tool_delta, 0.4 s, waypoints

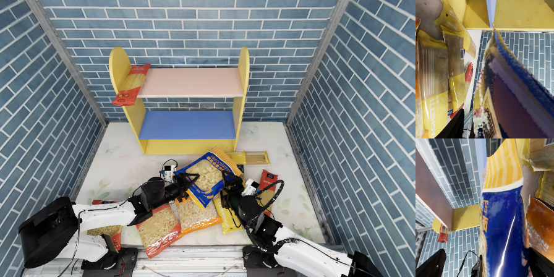R 63 690 359, -43 15 89, -5 98 -19, 91. L -47 704 369, 80 20 56, 15 -98 15, 51. Camera 881, 0 77 64, 100 0 0

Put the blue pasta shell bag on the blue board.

R505519468492503495501 L531522495492499501460
